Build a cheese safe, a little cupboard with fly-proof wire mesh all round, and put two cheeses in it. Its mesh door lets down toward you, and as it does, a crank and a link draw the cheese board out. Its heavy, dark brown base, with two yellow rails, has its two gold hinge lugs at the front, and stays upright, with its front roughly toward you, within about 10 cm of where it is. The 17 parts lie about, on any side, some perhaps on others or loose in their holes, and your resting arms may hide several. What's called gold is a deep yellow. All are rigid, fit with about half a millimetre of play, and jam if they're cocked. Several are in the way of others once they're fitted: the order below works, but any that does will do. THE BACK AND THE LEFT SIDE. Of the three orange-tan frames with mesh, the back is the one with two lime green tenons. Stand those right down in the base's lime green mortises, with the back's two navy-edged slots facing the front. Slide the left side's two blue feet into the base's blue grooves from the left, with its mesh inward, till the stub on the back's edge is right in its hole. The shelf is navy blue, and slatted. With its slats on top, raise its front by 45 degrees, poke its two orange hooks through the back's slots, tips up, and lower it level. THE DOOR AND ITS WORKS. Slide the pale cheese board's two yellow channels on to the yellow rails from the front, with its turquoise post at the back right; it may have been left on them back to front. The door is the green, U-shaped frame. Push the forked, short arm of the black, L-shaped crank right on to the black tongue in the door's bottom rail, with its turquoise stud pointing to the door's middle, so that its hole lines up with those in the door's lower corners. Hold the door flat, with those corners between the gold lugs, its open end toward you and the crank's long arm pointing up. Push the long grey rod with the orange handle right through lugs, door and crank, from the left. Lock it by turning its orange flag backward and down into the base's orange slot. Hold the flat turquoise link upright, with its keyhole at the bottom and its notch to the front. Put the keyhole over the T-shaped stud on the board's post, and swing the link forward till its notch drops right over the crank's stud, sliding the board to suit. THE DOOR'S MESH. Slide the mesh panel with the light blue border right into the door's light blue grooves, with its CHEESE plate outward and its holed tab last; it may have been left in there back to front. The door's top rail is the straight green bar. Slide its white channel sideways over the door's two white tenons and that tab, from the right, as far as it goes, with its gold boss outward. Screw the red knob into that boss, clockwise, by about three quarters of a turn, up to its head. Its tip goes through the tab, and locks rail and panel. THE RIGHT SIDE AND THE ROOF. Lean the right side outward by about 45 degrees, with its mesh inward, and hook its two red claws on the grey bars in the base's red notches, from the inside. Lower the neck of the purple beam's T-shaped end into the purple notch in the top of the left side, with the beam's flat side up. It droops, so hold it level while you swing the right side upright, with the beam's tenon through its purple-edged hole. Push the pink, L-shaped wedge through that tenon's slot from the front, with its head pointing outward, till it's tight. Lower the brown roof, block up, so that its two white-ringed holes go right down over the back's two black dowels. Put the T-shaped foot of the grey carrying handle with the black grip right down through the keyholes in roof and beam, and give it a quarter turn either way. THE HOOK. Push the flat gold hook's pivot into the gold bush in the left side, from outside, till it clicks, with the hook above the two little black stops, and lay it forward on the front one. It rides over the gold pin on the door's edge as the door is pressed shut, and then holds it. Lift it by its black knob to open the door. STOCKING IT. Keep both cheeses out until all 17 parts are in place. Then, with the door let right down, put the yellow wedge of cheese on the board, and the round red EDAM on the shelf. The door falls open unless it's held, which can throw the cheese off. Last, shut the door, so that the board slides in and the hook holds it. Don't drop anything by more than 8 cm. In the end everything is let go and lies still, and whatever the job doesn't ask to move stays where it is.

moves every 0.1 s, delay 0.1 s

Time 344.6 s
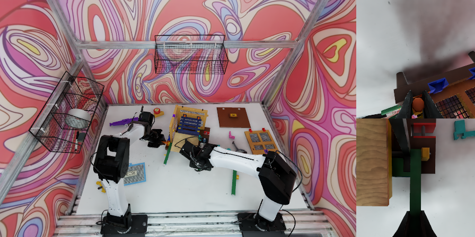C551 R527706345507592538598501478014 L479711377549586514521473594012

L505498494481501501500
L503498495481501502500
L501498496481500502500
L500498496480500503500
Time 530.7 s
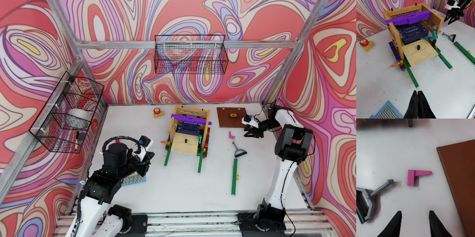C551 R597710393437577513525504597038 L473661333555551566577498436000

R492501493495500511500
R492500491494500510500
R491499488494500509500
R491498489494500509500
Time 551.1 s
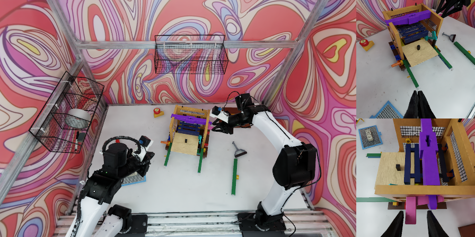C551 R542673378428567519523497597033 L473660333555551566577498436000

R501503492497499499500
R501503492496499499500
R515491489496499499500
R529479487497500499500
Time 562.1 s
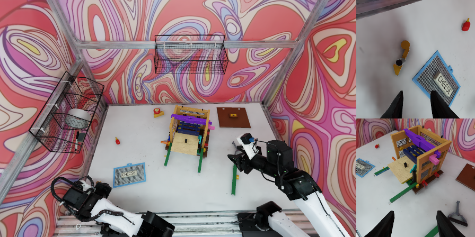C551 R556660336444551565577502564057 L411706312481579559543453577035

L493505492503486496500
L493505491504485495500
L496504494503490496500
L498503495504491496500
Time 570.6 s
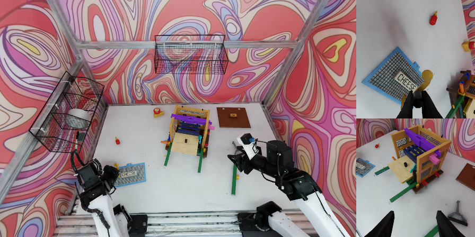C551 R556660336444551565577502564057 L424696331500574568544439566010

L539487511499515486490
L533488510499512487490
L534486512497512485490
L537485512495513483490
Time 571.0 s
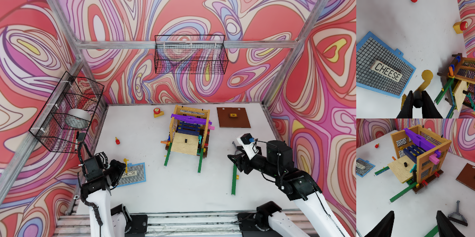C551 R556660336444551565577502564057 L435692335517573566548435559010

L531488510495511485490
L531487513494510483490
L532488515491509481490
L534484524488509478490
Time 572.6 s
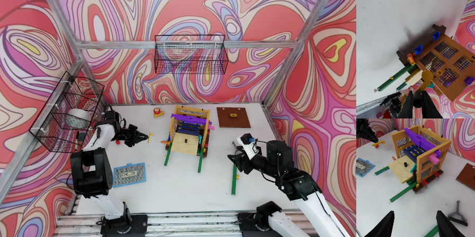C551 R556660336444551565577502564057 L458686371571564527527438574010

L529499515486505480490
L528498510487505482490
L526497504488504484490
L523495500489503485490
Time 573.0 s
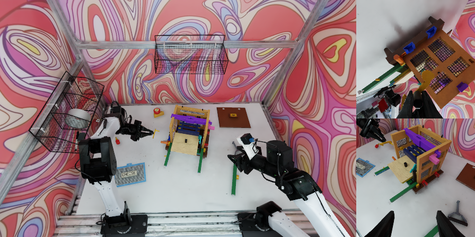C551 R556660336444551565577502564057 L464687379580557519524440577010

L521495498490503487490
L517497498490502488490
L515498497490502489490
L515499497490502489490
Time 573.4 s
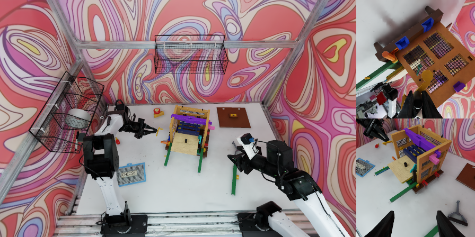C551 R556660336444551565577502564057 L469686381584552515522441577010

L515499498490502490490
L515499498490502490490
L512500496491501491490
L509500494491501492490
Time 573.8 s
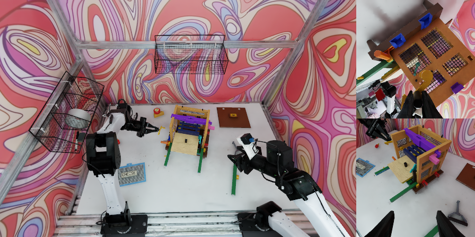C551 R556660336444551565577502564057 L471685382587549512522441578010

L507501493491500493490
L506501493492500494490
L506502494492500494490
L506502494492500494490
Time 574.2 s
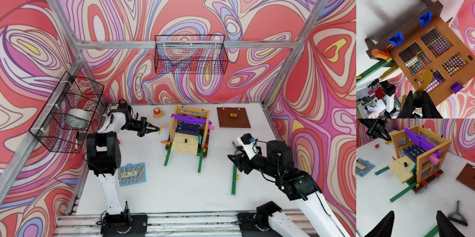C551 R556660336444551565577502564057 L472685382587547512521442578010

L505502494493500495490
L504501496495500496490
L502500497497500498490
L501500498
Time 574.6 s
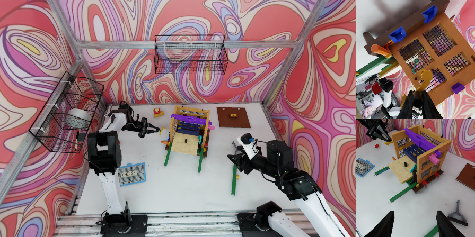C551 R556660336444551565577502564057 L473685381589544509519445581010

L500502499
hold
L500502500
hold
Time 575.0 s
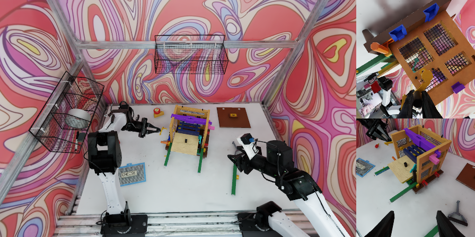C551 R556660336444551565577502564057 L473685381590543509518446582010

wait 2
L504501499
L507501498
L509500497
L509498498
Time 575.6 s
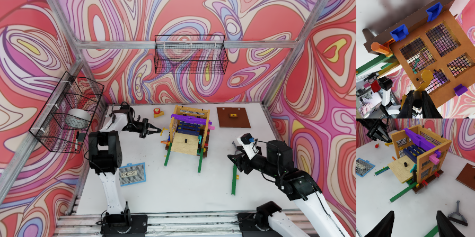C551 R556660336444551565577502564057 L475687380590543507519448583010

L508494500
L507492500504499501490
L506489501505499501490
L503487501505499501490
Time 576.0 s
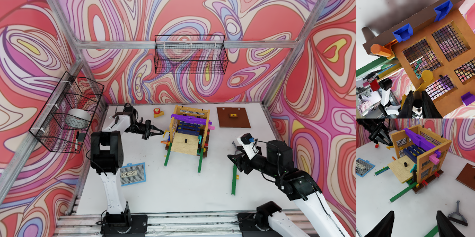C551 R556660336444551565577502564057 L478688379590543506519450585010

L501486502506499501490
L499487502505499501490
L499488501505499501490
L499488501505500501490
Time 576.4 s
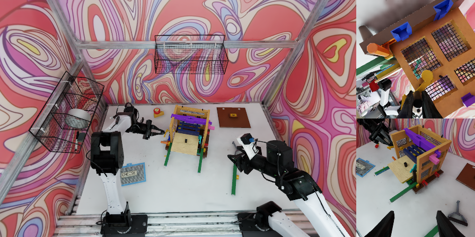C551 R556660336444551565577502564057 L479688380590543507518450585010

L499488500505500501490
L499489500505500501490
L499493501504500501490
hold
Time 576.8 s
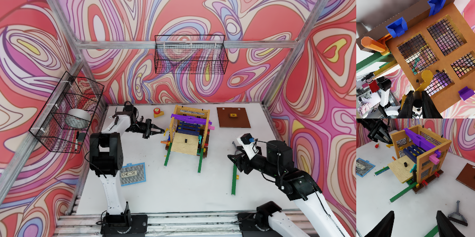C551 R556660336444551565577502564057 L479685380590543508518447583010

L499504501
L499504500
L499504500
L499504500
L499504500
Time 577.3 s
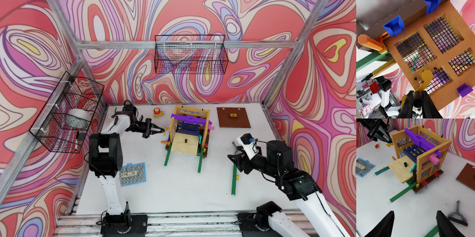C551 R556660336444551565577502564057 L479684380590543509518446582010

L499503500
L499503500
L500502500
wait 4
L501501501
L502501500
L503501500
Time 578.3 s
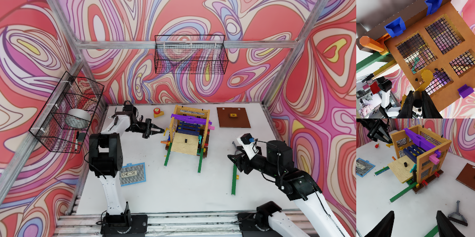C551 R556660336444551565577502564057 L479685380589544509518446582010

L504501499
L505500499
L505500499
L505499499498499500490
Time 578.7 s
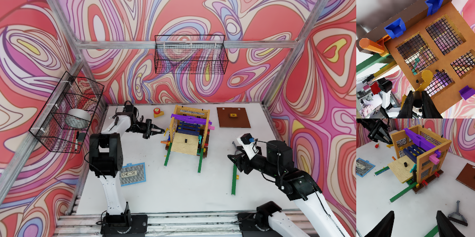C551 R556660336444551565577502564057 L479685380590544509519445581010

L506499499
L506499498
L506498498
L506499498
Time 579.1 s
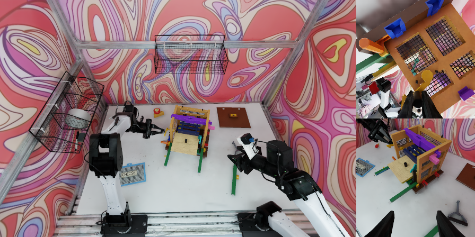C551 R556660336444551565577502564057 L479685380590543509517446582010

L506499498
L506499498
L506499498
L506499498
L506499498
L501498499
L497497499500500501490
L494496500
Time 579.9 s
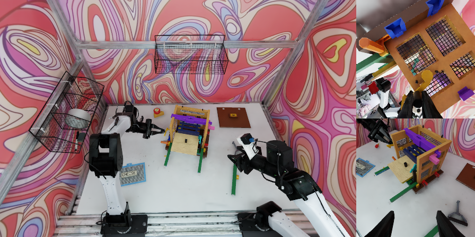C551 R556660336444551565577502564057 L479685380590543510517446583010

L495496500
L497496500
L500495500
L503495501
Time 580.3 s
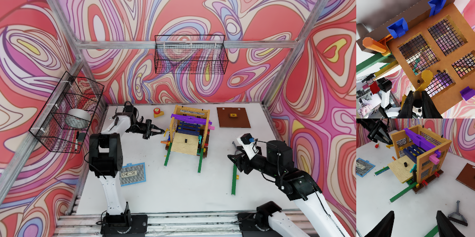C551 R556660336444551565577502564057 L479686379589544509518447583010

L503495501
L503495501
L503495501
L504495500
L504495499
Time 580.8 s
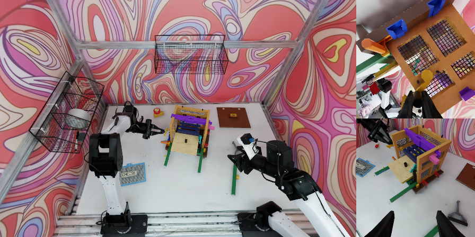C551 R556660336444551565577502564057 L479686379589544509518446582010

L505494499
L505493499
L506493498
L507493498
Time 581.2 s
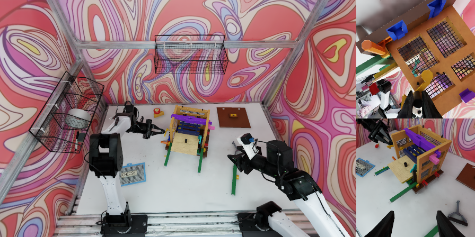C551 R556660336444551565577502564057 L479686380589544510518447583010

L508492497
L507491497
L507490496
L506489497
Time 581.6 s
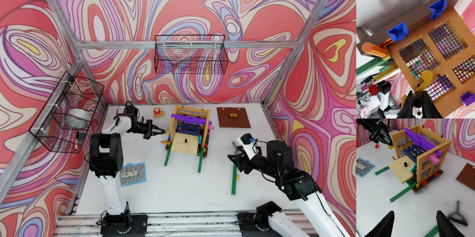C551 R556660336444551565577502564057 L480687380589545510518447583010

L505488498
L504488498
L503489499502501498490
L503489499502501497490
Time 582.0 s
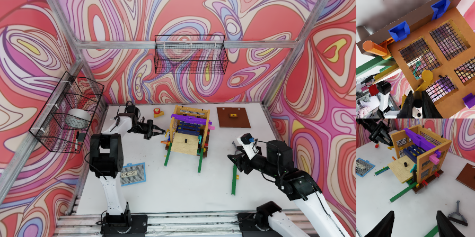C551 R556660335444551565577502564057 L480687379588547510518448584010

L503490499502501496490
L503490499502501496490
L500492500502501497490
L497494501501500498490
L496496502
L494498502500500499490
L493499503
L492501503500499500490
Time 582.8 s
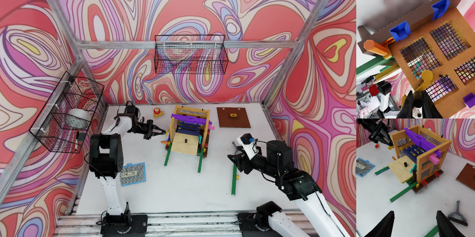C551 R556660335444551565577502564057 L480687379588547509519449584010

L489496505501500498490
L486492505502501495490
L487492505502501495490
L491497505502501497490
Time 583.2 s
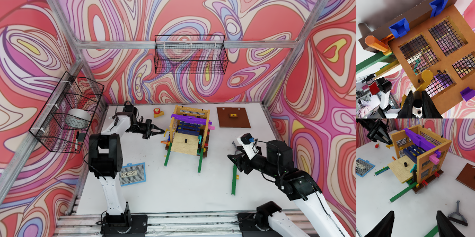C551 R556660335444551565577502564057 L478684379589544510518446582010

L496511501
L499516501497500503490
L499517501497500503490
L498517502497499504490
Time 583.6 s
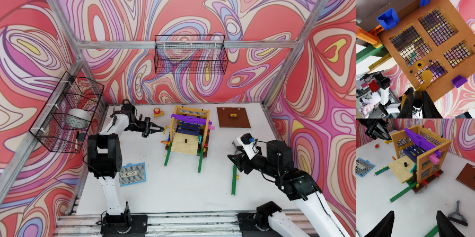C551 R556660335444551565577502564057 L478681379591540510516443581010

L500517502497499504490
L499518502497499504490
L498518502496498504490
L496518502496498504490
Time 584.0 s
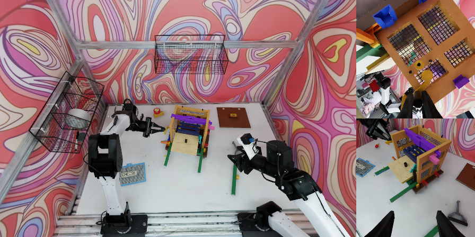C551 R556660335444551565577502564057 L480680379591539509517443580010

L495518502496498504490
L495517502497498504490
L495517502496498505490
L495516502497498504490
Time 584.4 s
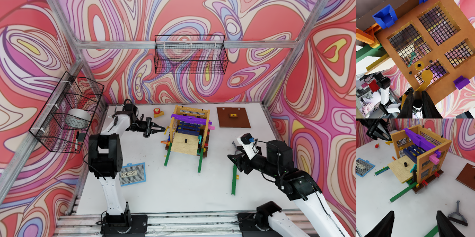C551 R556660335444551565577502564057 L480681379591539509516443581010

L495514502497499504490
L495513502498499504490
L497512501498499503490
L498510501498499502490
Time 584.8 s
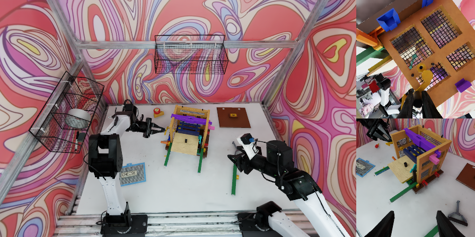C551 R556660335444551565577502564057 L480682379591541509517444581010

L498510501498500502490
L498510501498500502490
L499510500498500502490
L499509500498500503490
L498508501499499503490
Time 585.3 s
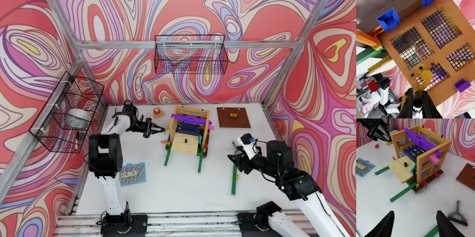C551 R556660335444551565577502564057 L480682379591539509516444581010

L497508501499499503490
L493508502498499504490
L490508502498498504490
L488509502498498504490
L489508501498498504490
L493506500499499504490
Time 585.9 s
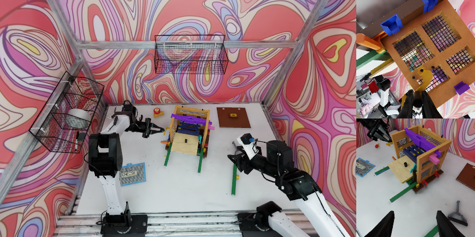C551 R556660335444551565577502564057 L478685380590543510517446583010

L499492499
L505484498504501496490
L509482498504502495490
L510481497504502494490
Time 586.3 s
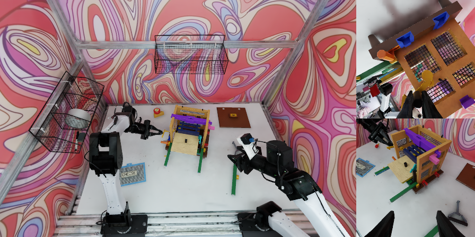C551 R556660335444551565577502564057 L476690380587549509519450585010

L509480498504501494490
L511480498504501494490
L511479498504501494490
L510477499504501494490
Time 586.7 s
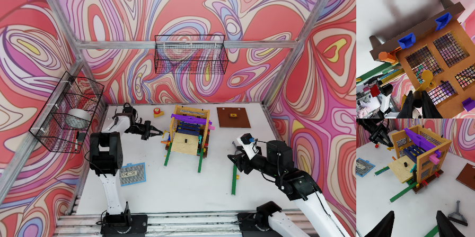C551 R556660335444551565577502564057 L476691380587549509519451585010

L508476499505501494490
L507476499505501494490
L507476499505501494490
L507476499505501494490
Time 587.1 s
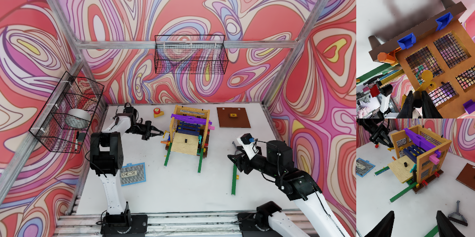C551 R556660335444551565577502564057 L477691380587549509519451585010

L507476498505501494490
L506478498504501494490
L504484499503501495490
L502493500501501497490
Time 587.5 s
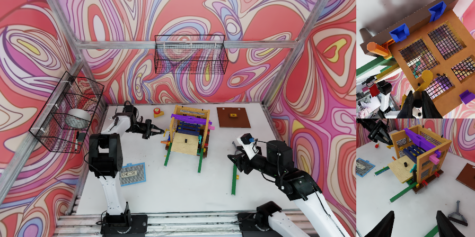C551 R556660335444551565577502564057 L478685380588545510518446583010

hold
hold
hold
hold
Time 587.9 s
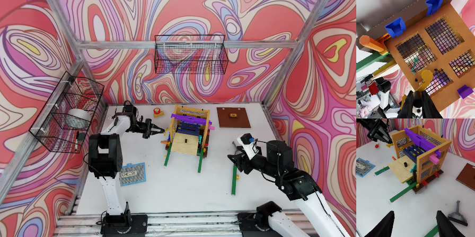C551 R556660335444551565577502564057 L479685379589544510517446583010

hold
hold
L500502501
L500502501
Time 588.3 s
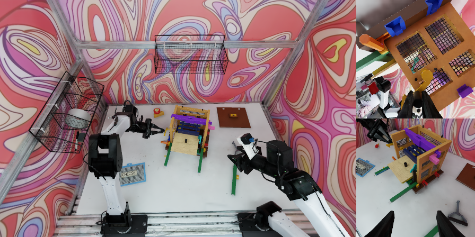C551 R556660335444551565577502564057 L479684379589544510517446583010

L500503501
L500503500
L500503500
L500503500
L500503500
L500503500
L500502500
hold
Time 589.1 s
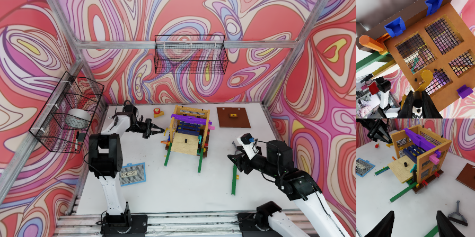C551 R556660335444551565577502564057 L479685380589544510517446583010

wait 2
L501501500
L502501499
L503502499
L503502499
L503502498
L503501498
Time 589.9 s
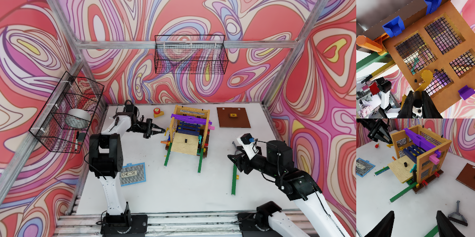C551 R556660335444551565577502564057 L480685380589544509518446582010

L503501498
L504501498
L505501497
L505501497
